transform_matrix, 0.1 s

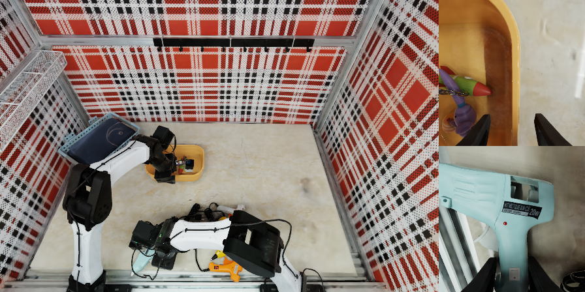R 116 108 17, 3 22 -98, 99 -17 0, 34. L 414 111 62, 12 -24 -96, -99 -1 -12, 48. Camera -116 -71 894, 64 -1 -77, 0 -100 1
right matrix: 0.167 0.985 0.033 0.116 0.961 -0.170 0.216 0.108 0.219 -0.004 -0.976 0.017; gripper: 0.034
left matrix: -0.022 -0.992 0.121 0.414 -0.971 -0.007 -0.237 0.111 0.236 -0.122 -0.964 0.062; gripper: 0.048

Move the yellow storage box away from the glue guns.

right gripper: 0.000
left matrix: -0.022 -0.993 0.113 0.415 -0.974 -0.005 -0.227 0.110 0.226 -0.115 -0.967 0.050; gripper: 0.049
